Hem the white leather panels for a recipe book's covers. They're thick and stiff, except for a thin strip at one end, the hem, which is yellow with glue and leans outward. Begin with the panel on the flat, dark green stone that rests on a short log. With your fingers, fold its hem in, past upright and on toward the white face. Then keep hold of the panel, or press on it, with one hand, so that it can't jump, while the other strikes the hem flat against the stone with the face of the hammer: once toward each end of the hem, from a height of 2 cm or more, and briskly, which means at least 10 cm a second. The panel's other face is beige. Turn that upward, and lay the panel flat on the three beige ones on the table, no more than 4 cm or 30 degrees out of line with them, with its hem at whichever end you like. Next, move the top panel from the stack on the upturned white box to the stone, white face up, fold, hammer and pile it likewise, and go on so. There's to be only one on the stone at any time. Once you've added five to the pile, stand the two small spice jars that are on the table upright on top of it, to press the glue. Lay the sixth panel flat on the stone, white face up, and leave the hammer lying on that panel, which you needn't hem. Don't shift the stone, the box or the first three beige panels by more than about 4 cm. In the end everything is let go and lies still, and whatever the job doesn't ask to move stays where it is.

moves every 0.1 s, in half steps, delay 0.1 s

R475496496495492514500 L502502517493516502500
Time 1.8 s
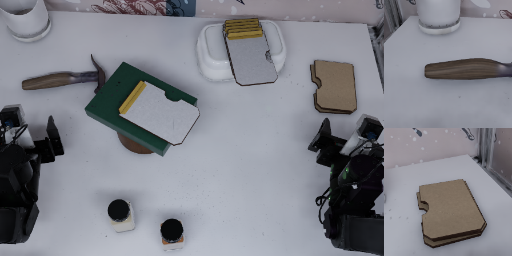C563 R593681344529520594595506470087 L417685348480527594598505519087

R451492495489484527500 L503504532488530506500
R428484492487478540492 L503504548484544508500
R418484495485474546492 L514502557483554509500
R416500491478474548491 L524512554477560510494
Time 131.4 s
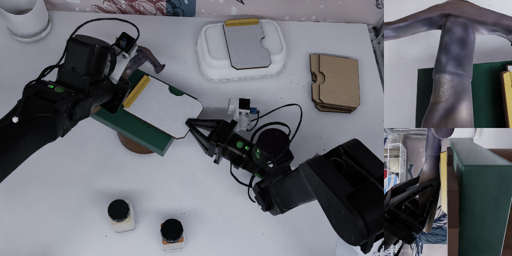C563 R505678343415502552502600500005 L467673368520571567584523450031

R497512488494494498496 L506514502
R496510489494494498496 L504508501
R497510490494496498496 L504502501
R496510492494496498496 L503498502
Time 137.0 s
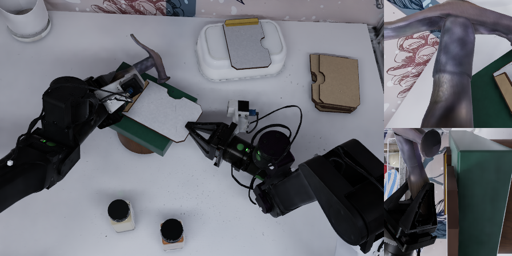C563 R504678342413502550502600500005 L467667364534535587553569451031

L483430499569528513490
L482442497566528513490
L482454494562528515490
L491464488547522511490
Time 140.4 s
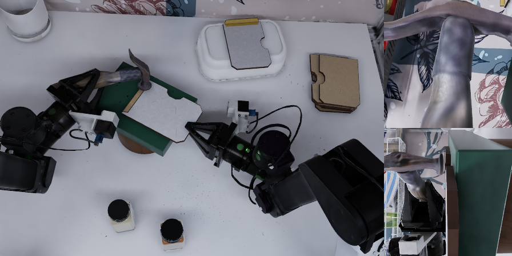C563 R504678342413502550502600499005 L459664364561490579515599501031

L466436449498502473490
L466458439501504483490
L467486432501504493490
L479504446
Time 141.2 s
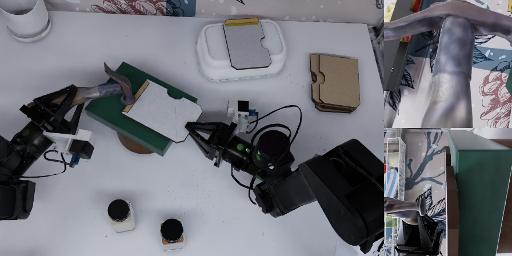C563 R504678342413502550502600499005 L451659351560487579522598500031

L511546499498502516490
L504492498498502496490
L497476500491502483490
R500486500 L486452505492504474490
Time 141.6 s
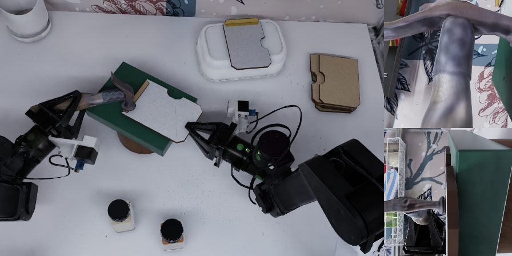C563 R504678342413502550502600499005 L451664351561490579514599502031

R500474500 L475428509496504466490
R500470500 L471432515497502468490
R506444495 L458416528498502476490
R513418493 L447404535498504486490
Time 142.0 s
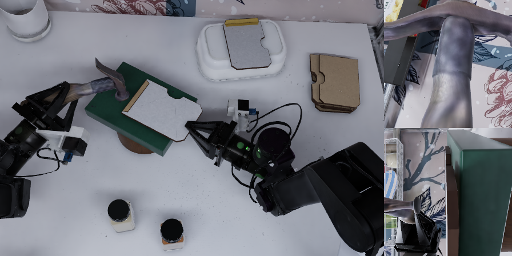C563 R504677342413504550503600497005 L447655351559483579526596501031

R538420499510506497496 L469424537484498485490
R563430513518512496496 L502462534466492482490
R582438531528520494496 L532508530444488477490
R596438546536528493496 L537530537436482475490
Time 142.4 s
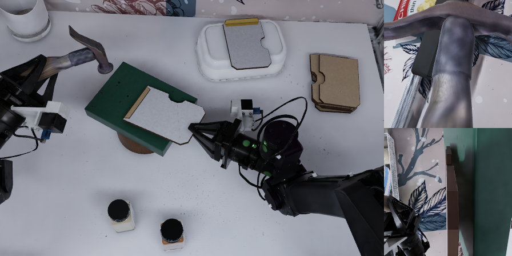C563 R507673338412512545508599489005 L443641355556480580532595501031

R602436554540534491496 L527528544436474475490
R609434562543540490496 L519522545436468475490
R614432568544544489496 L517520541437466477490
R618428573545546487496 L517516536439468478490
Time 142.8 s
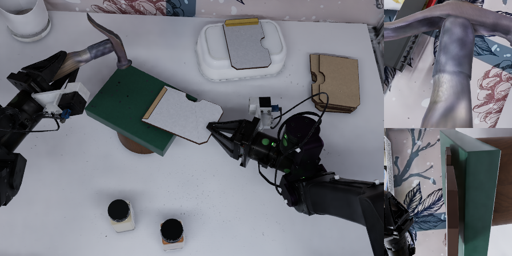C563 R517673339413516547513599491005 L450643359549498587542588478031

R622426574547548485496 L518512532440468479490
R622424574551548484496 L519508527443468479490
R622422574552550482496 L522506524443470479490
R624420575556550480496 L526506522444470477490
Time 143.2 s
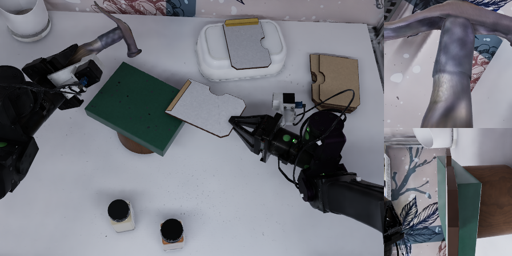C563 R528672343417518553516598492005 L454644364538519591554575462031

R603420569556546480496 L515510517458478485490
R603420569557546478496 L515518514460480487490
R603418569556546477496 L514520511461482488490
R611418573557548476496 L523508516464482487490
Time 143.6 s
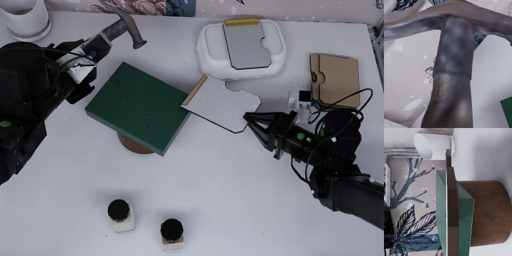C563 R536672345420519558519598494005 L456645366529535589564562455031

R597418570556546477496 L523496510477488490490
R593418569554546476496 L519492507483490489490
R590418570554546476496 L516494505485492491490
R596418572554548476496 L518492509485492491490
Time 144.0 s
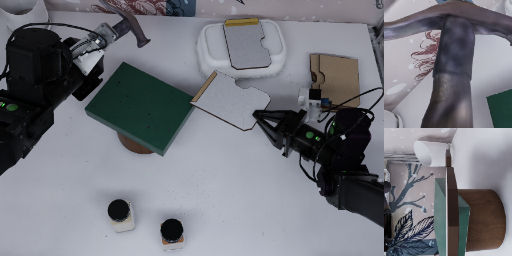C563 R540671346422519560520598495005 L458646367526544586569554451031

R595418571554548476496 L521488509486494492490
R595418571554548476496 L521486509489494491490
R596418572554548476496 L521486509491496493490
R592412571556546477496 L521488509491496493490
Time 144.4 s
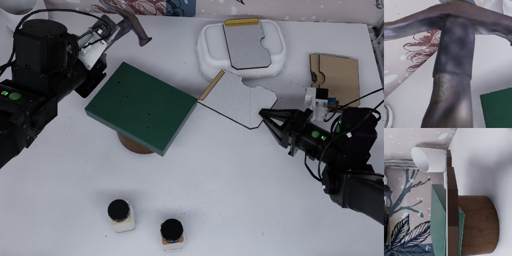C563 R545673348426522564523597493005 L459647368524551583573547450031

R568392560563534478496 L519488507492496494490
R553380556569526480496 L518488506495498496490
R548374555570524481496 L515486507
R546370555570522481496 L515486507
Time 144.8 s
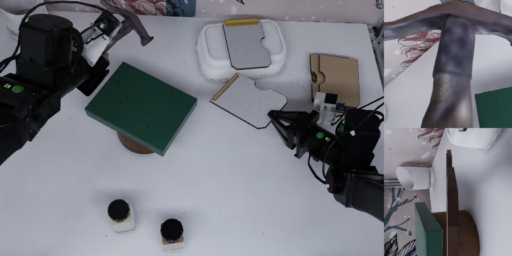C563 R550677349432528568526596487005 L460648368523554581575543450031

R544370554569522483496 L514482508
R544370554569522483496 L514480508
R544368554571522484496 L512482507
R539368551569518485496 L509488505
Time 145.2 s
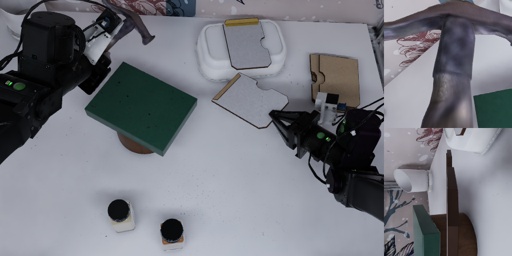C563 R551677350434529570527595487005 L461647369523555581575543450031

R529372545565514487496 L504498501
R517386533559508490496
R508410522549504492496
R505432514538502497496
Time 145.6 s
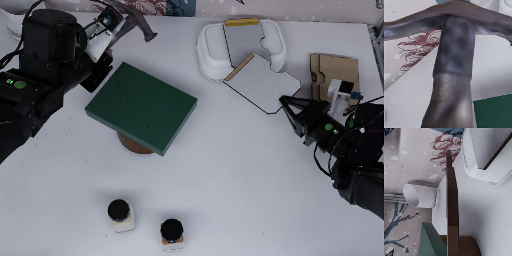C563 R555669354440521577532595499005 L462646369523554581575543450031

R503444510532502497496
R501452508527500498496
R499460504523500500496
R498468503518500499496
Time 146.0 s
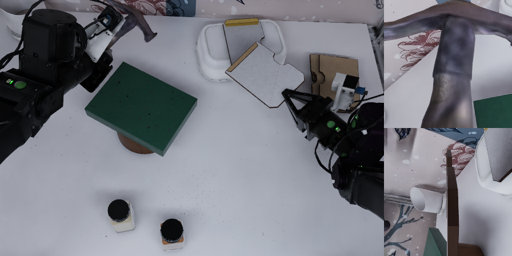C563 R555665356440516579533594506005 L462646369523554581575543450031

R499474502514500501496
R499484502510500500496
R498492499
hold
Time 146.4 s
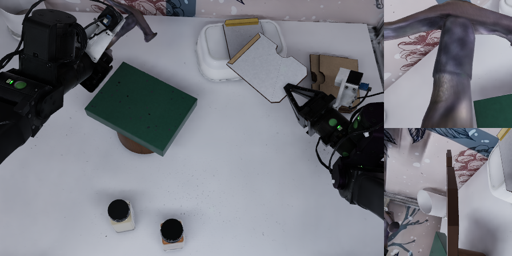C563 R555661356441510580534593514005 L462646369523554581575543450031

R498506499
R500510497
R500510497
R500510497
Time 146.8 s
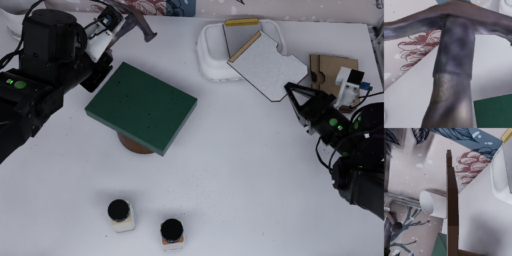C563 R555660356441509580534593515005 L462646369523554581575543450031

R500506500
R500504500
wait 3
R502504501525496461496 L510508500485494493490
R502504501554492423496 L519514502471486488490
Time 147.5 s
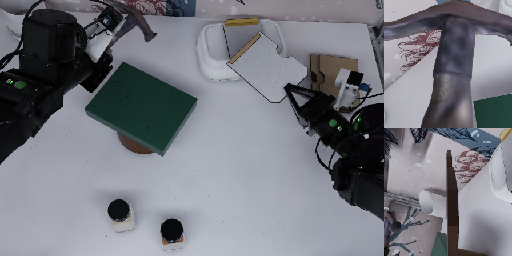C563 R555661356441509580535593515005 L462646369523554581575543450031

R500502500577488390496 L527518501459480484490
R499502502591486373496 L528520496452478481490
R499502502597486365496 L514518488463482486490
R499500502599484362496 L501518483472488494490
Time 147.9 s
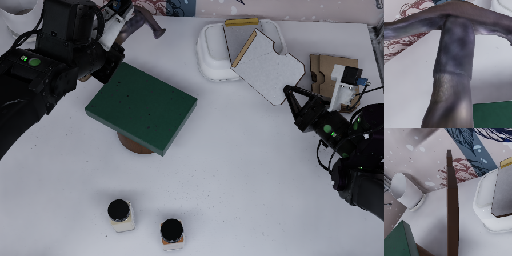C563 R555661356441510580569558544005 L467647372522564574582529450031

R499500502602484359496 L494518478481494498490
R499500502602484359496 L495508484487496500490
R499500502603484357496 L499500492493498499490
R499500502603484357496 L499496494
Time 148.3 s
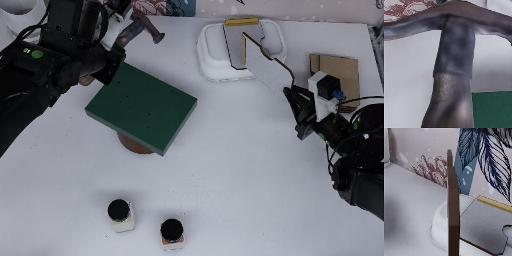C563 R555661356441509580578480560005 L467650370520570569584523452031

R524508511572496384496 L501496496
R548516519542508413496
R572522528519520436496
R581520532508526448496
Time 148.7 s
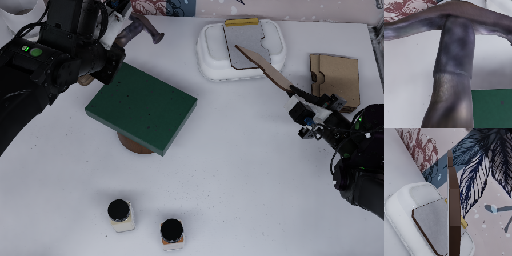C563 R558663357443512582552428546005 L467649369520570568585522452031

R581518535504528452496
R580520534501528456496
R580524534497528458496
R581528535496530459496
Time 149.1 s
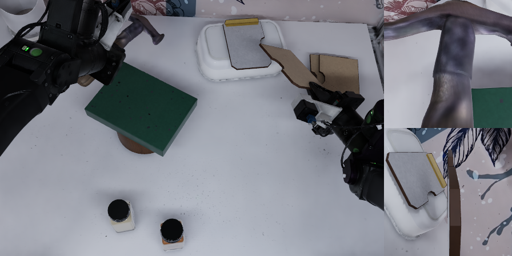C563 R570666361460520589539415536005 L467649369520571568585522452031

R583534536495530461496
R586534536495530461496
R589532536495532461496
R589524536496532459496
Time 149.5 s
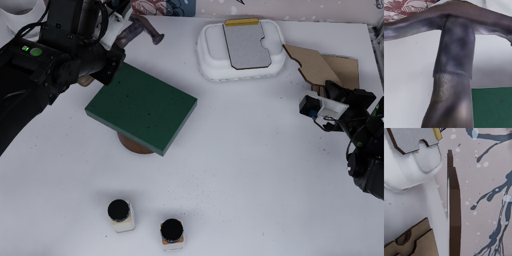C563 R582670365478527594527409532005 L467649369520571568585522452031

R587522534498532460496
R589522536498530460496
R581530532501528463496
R574536532503524467496
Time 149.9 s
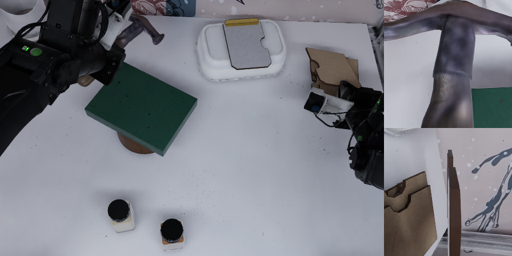C563 R596677370500533594514407533005 L467649369520571568585522452031

R549546525507516475496
R533550520508510483496
R518532516509504489496
R511524509508502493496
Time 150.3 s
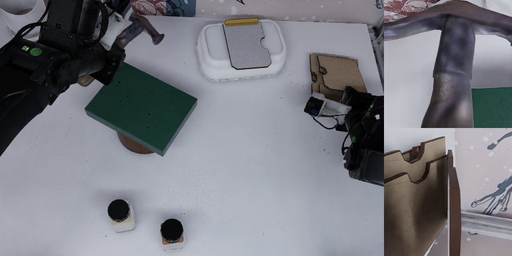C563 R602687373511533594506406532005 L467649369520571568585522452031

R508524503502502497522
R506524499501502498522
R504530498498502499538
R504536498498500499522
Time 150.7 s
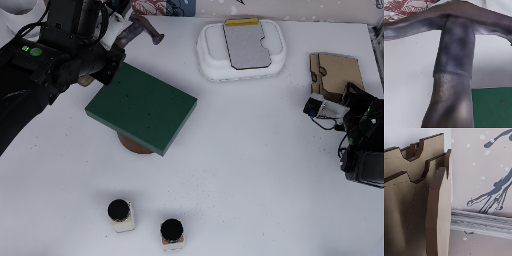C563 R603688374512529595504404529031 L467649369520571568585522452031

R502540497496500499511
R502538497
R498524473
R495518451
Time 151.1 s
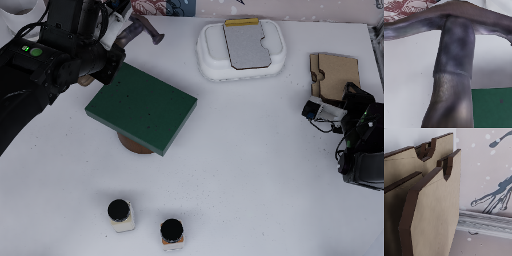C563 R603691373512529595504404529047 L467649369520571568585522452031

R478502437491500505500
R463470443489498511500
R453448456489496514500
R451468459484496518500
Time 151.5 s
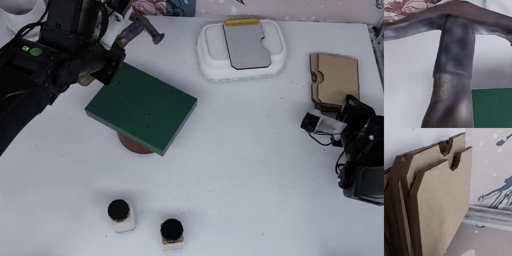C563 R601692365513533594505405532047 L467649369520571568585522452031

R453510456473496519500
R468542463469498517500
R474542465471500515500
R474536468475500513500
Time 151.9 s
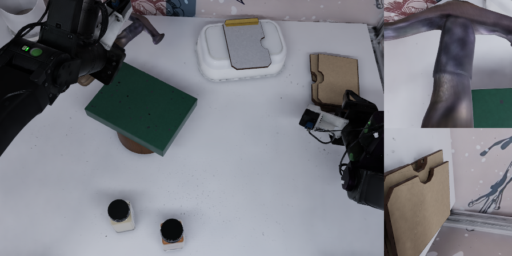C563 R595682361509534594509406533047 L467649369520571568585522452031

R470526470479498514500
R474518472483498512500
R477520474481500511500
R477522474483498509500
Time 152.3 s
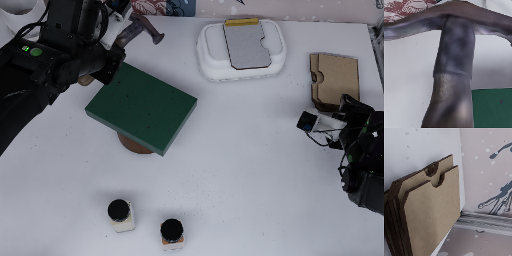C563 R593682358507539592513408538047 L467649369520571568585522452031

R476522476483498509500
R480520477484498511500
R483522479485500509500
R487522485487500507500
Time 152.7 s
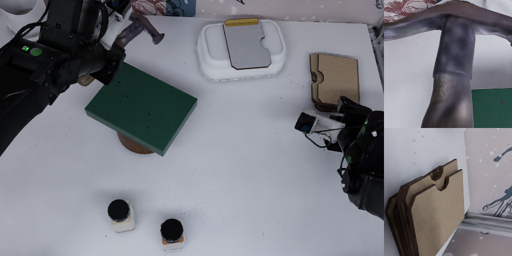C563 R591681356506542591514410540047 L467649369520571568585522452031

R487524487488500506500
R489524489488498506500
R490522490489498504500
R490520490491498505500
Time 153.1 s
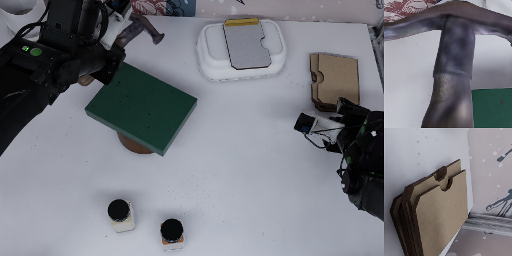C563 R590681356506543590515410542047 L467649369520571568585522452031

R492516491492500504500
R495510494
R496506495
hold
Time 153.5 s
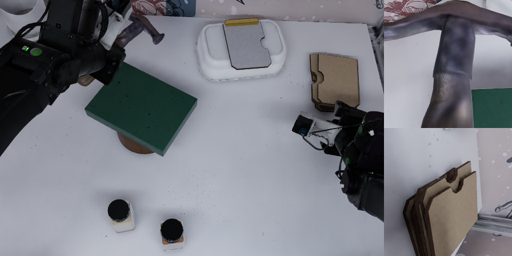C563 R589684355505547588517413546047 L467649369520571568585522452031

hold
hold
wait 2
R479490484496498505500
R461482465489496511500
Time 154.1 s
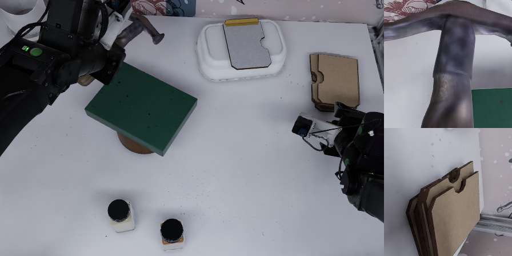C563 R589684354505548588517413546047 L467649369520571568585522452031

R444478449482496517500
R441488442478498518500
R441506436471498521500
R442518435468500521500
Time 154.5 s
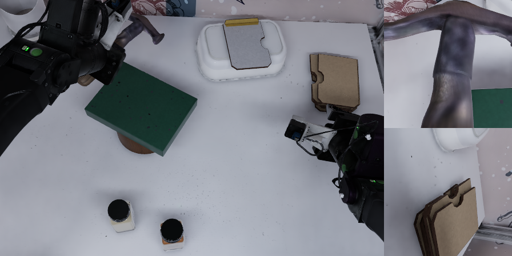C563 R579677347498550586521416550047 L467649369520571568585522452031

R443518433468500521505
R442514435468500521505
R445512434470502520505
R445508437470502520500
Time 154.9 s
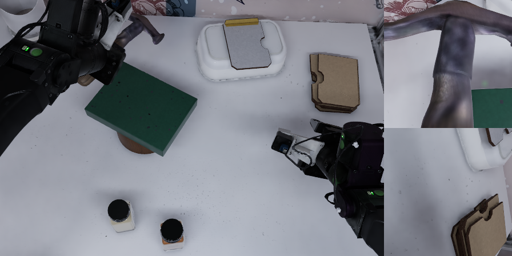C563 R569678337490560579527425561052 L467649369520571568585522452031

R445500440473502519500
R446494443474504520500
R444494442474504520500
R444494442474504520500
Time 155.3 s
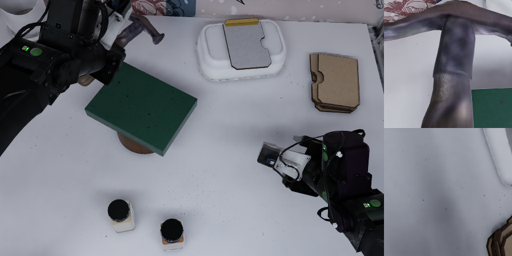C563 R558679327481568571532436570054 L467649369520571568585522452031

R444494442474504520505
R446492443474504520505
R446490443475504519505
R444488444475504519500
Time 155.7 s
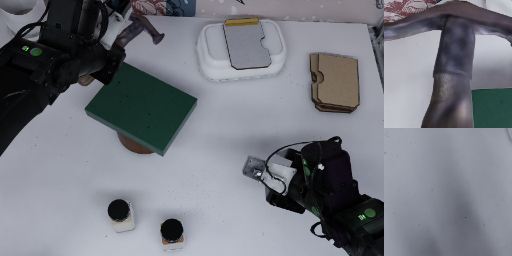C563 R549679318474574563535447577058 L467649369520571568585522452031

R443488443477504520500
R443488446477506520500
R443486446477506520500
R442484448477506520500
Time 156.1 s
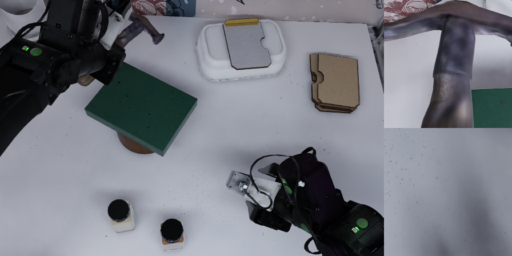C563 R537679307464578551537462584060 L467649369520571568585522452031

R441482449477506520505
R441484449477506520505
R440484451477506520500
R438486452477506520500
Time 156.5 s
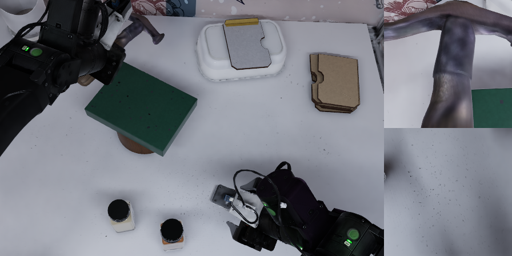C563 R527677297456579542539475589065 L467649369520571568585522452031

R456486471483508515500
R458486475485506513500
R459482478486506515500
R454482475489502514500
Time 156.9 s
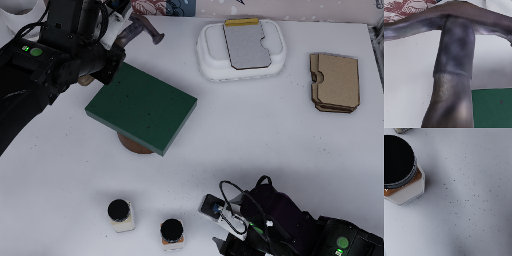C563 R521678290451580534541486590065 L467649369520571568585522452031

R463482486493504512500
R465480490493504512505
R465478496496504512505
R464478495496502512500
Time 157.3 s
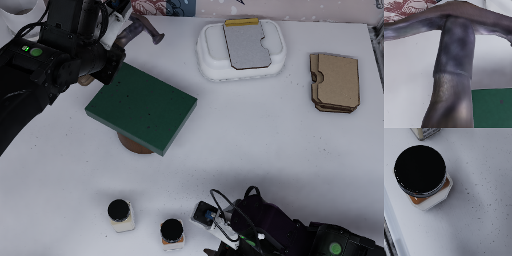C563 R517678285449580530541493591068 L467649369520571568585522452031

R465478496496500512500
R468478498497502510500
R470478497497500510500
R468478496499500512500
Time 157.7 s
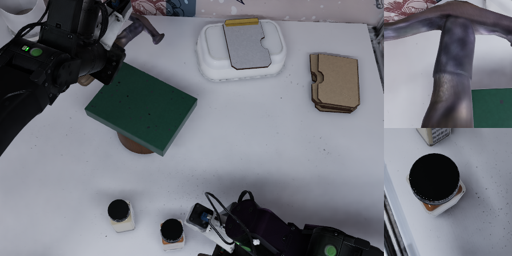C563 R514678283447580528542496591070 L467649369520571568585522452031

R468478496499500512500
R473480499500500510500
R478482503499500507500
R481482508
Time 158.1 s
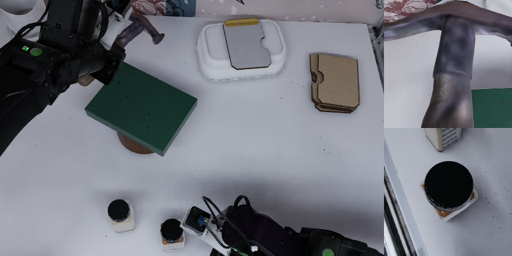C563 R512677281445579527542499591070 L467649369520571568585522452031

R482484507
R482482507
R484482508502498507500
R485484506
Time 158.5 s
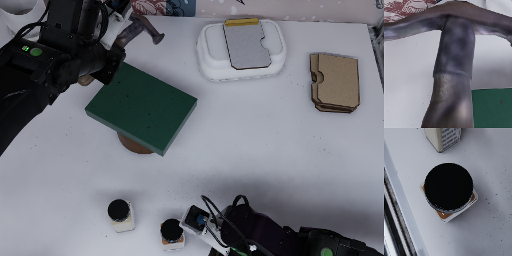C563 R512677282445579526542499591070 L467649369520571568585522452031

R491490505
R495494504
hold
hold
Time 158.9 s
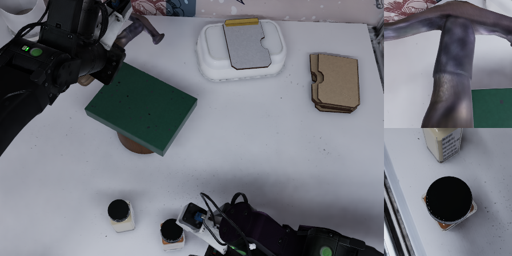C563 R510675282443577527542500591070 L467649369520571568585522452031

hold
hold
hold
R477514513
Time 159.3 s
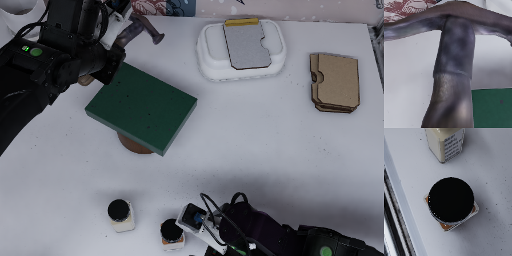C563 R510675282442577527541500591070 L467649369520571568585522452031

R455526526500502497500
R437536535
R428536541
R436536537504502508500
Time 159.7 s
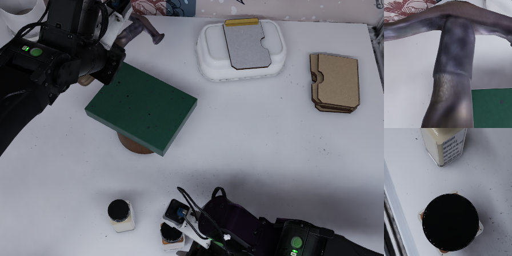C563 R505680285445580525542499591070 L467649369520571568585522452031

R437532535504502511500
R457520523505502509500
R476510512504502508500
R489498504504502505460
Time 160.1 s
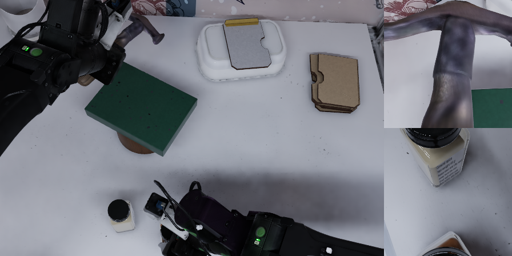C563 R496687290445579526542499591070 L467649369520571568585522452031

R496500502502502504460
R503504500500502500460
R504506501500502500460
R503506500501502498460
